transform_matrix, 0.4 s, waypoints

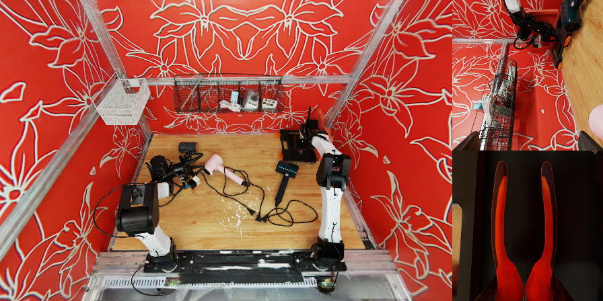R 599 -375 42, 48 -4 -87, -9 -100 -1, 42. L 368 185 210, 42 -91 -1, -1 0 -100, 85. Camera -137 68 877, 65 0 -76, -1 -100 -1
right matrix: 0.870 -0.093 0.484 0.599 -0.087 -0.996 -0.035 -0.375 0.486 -0.011 -0.874 0.042; gripper: 0.042
left matrix: -0.910 -0.012 0.415 0.368 -0.415 0.003 -0.910 0.185 0.010 -1.000 -0.008 0.210; gripper: 0.085

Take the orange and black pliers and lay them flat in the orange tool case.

right matrix: 0.882 -0.102 0.460 0.594 -0.095 -0.995 -0.039 -0.378 0.462 -0.009 -0.887 0.023; gripper: 0.000
